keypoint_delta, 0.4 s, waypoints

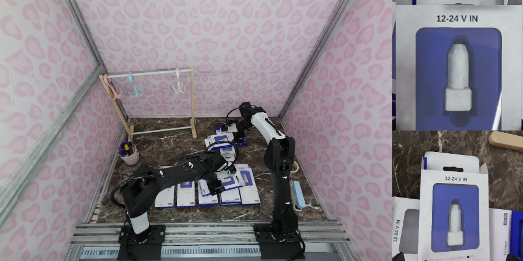R 202 772 608, -48 87 10, -18 -21 96, 97. L 109 796 326, 42 90 9, 24 -1 -97, 90. Camera 876, 0 77 64, 100 0 0

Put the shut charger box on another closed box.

R500500500501501496499499504 L490486495507499520483499503
